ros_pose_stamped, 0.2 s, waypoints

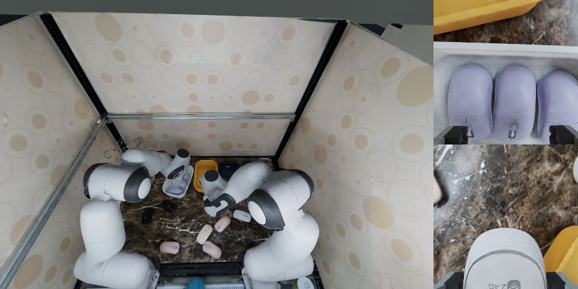R 368 -50 118, 8 2 -100, 86 50 8, 59. L 528 153 90, 6 20 -98, -97 24 -1, 66. Camera -91 -49 1128, 66 -4 -75, -3 -100 3
right_pose: {position: {x: 0.3682, y: -0.0503, z: 0.1179}, orientation: {x: 0.499, y: 0.866, z: 0.029, w: 0.027}}
right_gripper: {position: 0.0588}
left_pose: {position: {x: 0.5277, y: 0.1531, z: 0.0902}, orientation: {x: -0.615, y: 0.782, z: 0.060, w: 0.083}}
left_gripper: {position: 0.0658}

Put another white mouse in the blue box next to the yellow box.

right_pose: {position: {x: 0.4069, y: -0.0680, z: 0.1200}, orientation: {x: 0.528, y: 0.848, z: 0.034, w: 0.019}}
right_gripper: {position: 0.0186}
left_pose: {position: {x: 0.4802, y: 0.1370, z: 0.1079}, orientation: {x: -0.665, y: 0.742, z: 0.058, w: 0.067}}
left_gripper: {position: 0.0763}
